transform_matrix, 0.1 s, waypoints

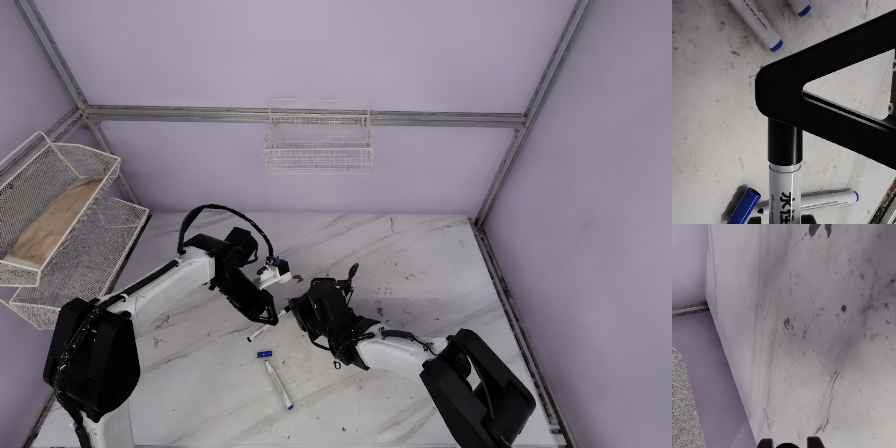R 365 28 101, 60 60 -53, -38 -36 -85, 13. L 326 81 105, -17 -51 -84, -62 -61 49, 12. Camera -43 -49 823, 68 -3 -73, -1 -100 2
right matrix: 0.700 -0.379 0.605 0.365 -0.714 -0.363 0.599 0.028 -0.008 -0.851 -0.525 0.101; gripper: 0.013
left matrix: 0.764 -0.622 -0.171 0.326 -0.608 -0.607 -0.512 0.081 0.215 0.495 -0.842 0.105; gripper: 0.012

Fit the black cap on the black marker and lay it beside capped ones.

right matrix: 0.732 -0.370 0.572 0.355 -0.681 -0.372 0.631 0.040 -0.020 -0.851 -0.524 0.102; gripper: 0.000
left matrix: 0.759 -0.628 -0.171 0.325 -0.613 -0.602 -0.512 0.080 0.219 0.494 -0.841 0.104; gripper: 0.000
